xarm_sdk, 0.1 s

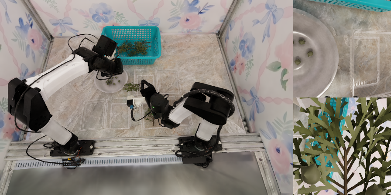R 278 -43 136, 94 34 -8, 0 23 97, 7. L 333 76 164, 39 -31 -87, 0 -94 34, 25. Camera -169 -39 838, 46 -2 -89, -4 -100 0
right.set_servo_cartesian([278.4, -43.5, 136.4, 95.0, 12.5, 110.8])
right.set_gripper_position(61)
left.set_servo_cartesian([333.2, 76.1, 163.7, 158.7, -21.8, 8.0])
left.set_gripper_position(224)

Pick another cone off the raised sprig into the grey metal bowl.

right.set_gripper_position(0)
left.set_servo_cartesian([310.5, 60.9, 187.6, 155.5, -20.1, 15.9])
left.set_gripper_position(218)
